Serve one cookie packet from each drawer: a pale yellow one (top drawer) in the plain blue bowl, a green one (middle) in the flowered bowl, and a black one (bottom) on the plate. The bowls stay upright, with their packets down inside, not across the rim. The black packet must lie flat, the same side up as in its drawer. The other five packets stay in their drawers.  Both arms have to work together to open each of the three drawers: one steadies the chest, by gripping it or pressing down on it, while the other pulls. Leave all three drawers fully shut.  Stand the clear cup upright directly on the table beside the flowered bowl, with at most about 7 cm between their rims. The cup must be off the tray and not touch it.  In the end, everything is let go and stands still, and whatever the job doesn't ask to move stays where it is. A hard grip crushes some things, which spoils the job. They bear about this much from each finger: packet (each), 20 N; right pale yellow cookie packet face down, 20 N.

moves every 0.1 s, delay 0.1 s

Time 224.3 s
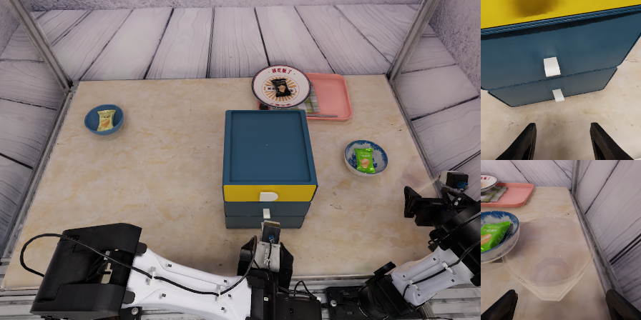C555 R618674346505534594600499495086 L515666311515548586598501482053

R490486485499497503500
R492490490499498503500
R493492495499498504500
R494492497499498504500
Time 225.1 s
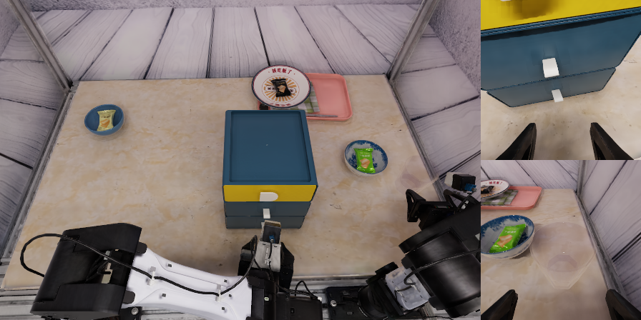C555 R615667341502535594600501497086 L515666311515548586598501482053

R499488499
R500489499
R500492500
R500495500
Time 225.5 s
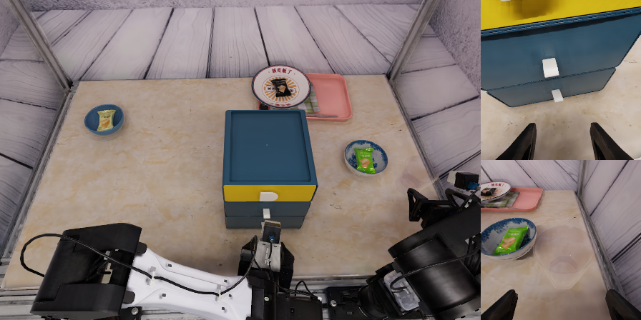C555 R615665340502535594600502497086 L515666311515548586598501482053

R501495501
R501495501
R502494501
R502495501
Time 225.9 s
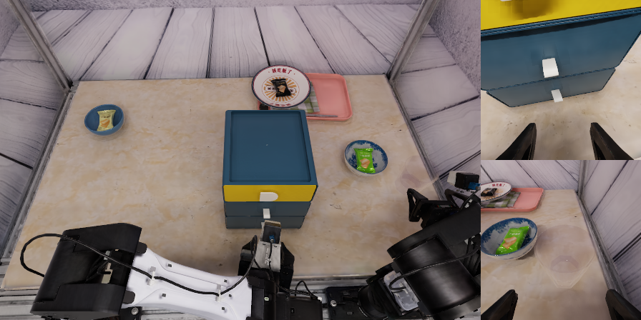C555 R615665340501535594600503498086 L515666311516548586598501482053

R501496501
hold
hold
hold
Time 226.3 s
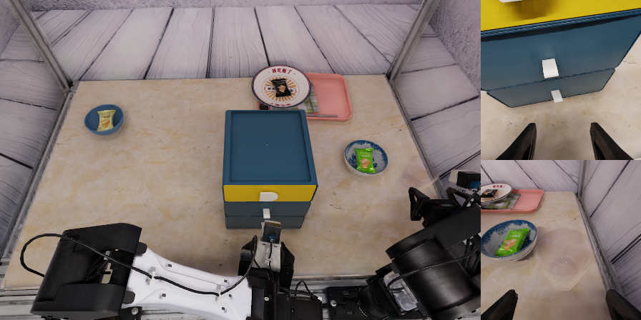C555 R615664340501535594600502498086 L515666311516548586598501482053

hold
hold
hold
hold
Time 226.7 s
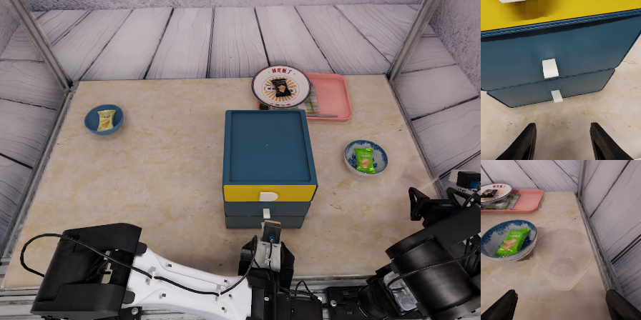C555 R615664340501535594600502498086 L515666311516548586598501482053

hold
hold
hold
hold
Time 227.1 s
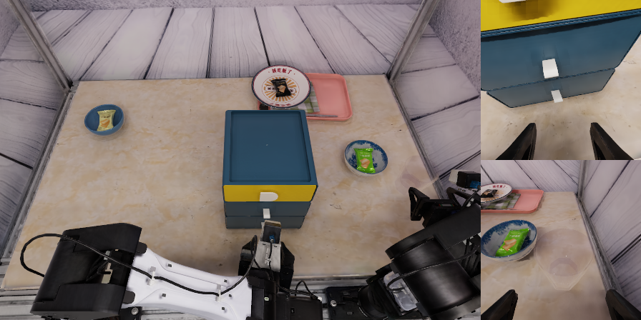C555 R615664340501535594600502498086 L515666311516548586598501482053

hold
hold
hold
hold
